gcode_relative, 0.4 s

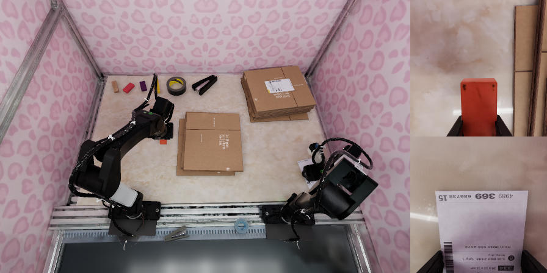R 182 -438 14, 25 6 -97, 24 -97 0, 74. L 310 216 85, 32 1 -95, 2 -100 -1, 29. Camera -158 34 941, 48 0 -88, 3 -100 1

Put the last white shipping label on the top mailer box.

T1 G91 G1 X0.7 Y23.1 Z48.8 A-0.2 B2.5 C-6.7 S62.9
T2 G91 G1 X0.0 Y0.0 Z0.0 A0.0 B0.0 C0.0 S12.4
